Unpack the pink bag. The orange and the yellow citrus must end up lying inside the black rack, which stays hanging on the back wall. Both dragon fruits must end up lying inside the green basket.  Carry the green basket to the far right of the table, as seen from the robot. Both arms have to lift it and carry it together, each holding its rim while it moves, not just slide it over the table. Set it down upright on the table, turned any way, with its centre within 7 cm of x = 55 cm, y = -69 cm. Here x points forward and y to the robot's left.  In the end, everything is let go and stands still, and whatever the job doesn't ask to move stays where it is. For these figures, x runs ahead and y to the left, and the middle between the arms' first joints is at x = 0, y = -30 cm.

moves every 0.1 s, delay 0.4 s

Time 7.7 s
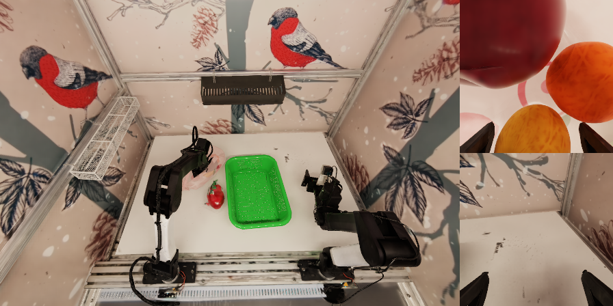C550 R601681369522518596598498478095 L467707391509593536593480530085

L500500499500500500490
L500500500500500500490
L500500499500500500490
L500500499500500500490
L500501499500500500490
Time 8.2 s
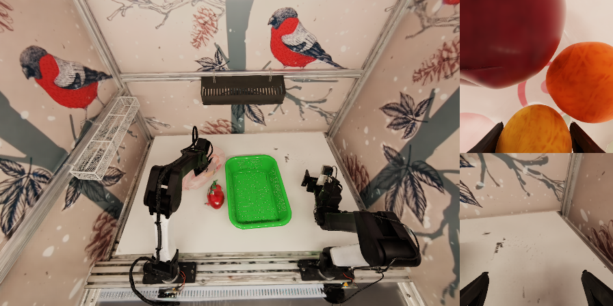C550 R601681369522518596598498478095 L467706391509593536593480530068

L499500499500500500495
L500484502505503500495
L500467505511505500495
L500442506518507500505
L499418507525508499500
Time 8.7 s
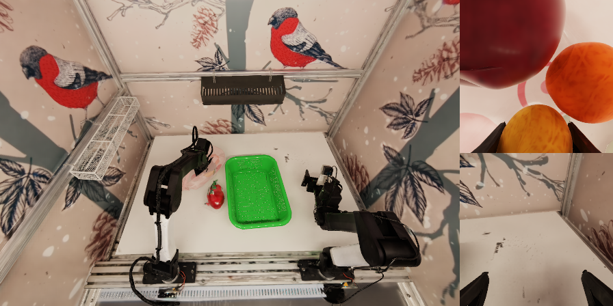C550 R601681369522518596598498478095 L468706391509593536593480530062

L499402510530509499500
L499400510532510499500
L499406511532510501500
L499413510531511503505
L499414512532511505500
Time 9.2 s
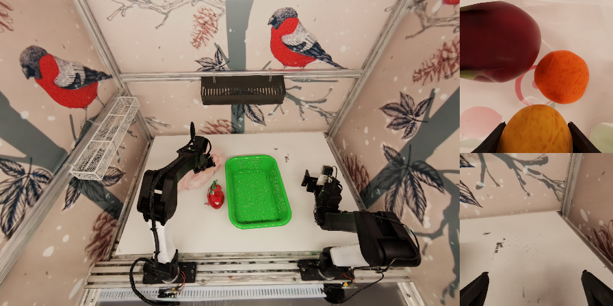C550 R601681369522518596598498478095 L468693392512587547595476522062

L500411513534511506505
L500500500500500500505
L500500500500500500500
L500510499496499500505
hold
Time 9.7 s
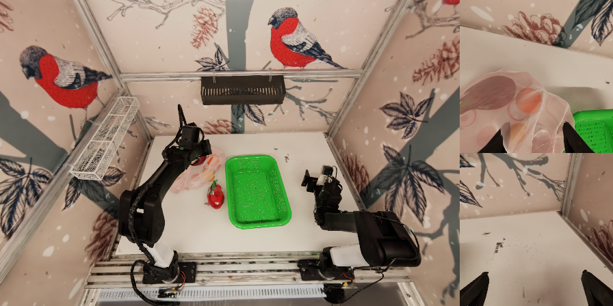C550 R601681369522518596598498478095 L468661395518565574596473500053

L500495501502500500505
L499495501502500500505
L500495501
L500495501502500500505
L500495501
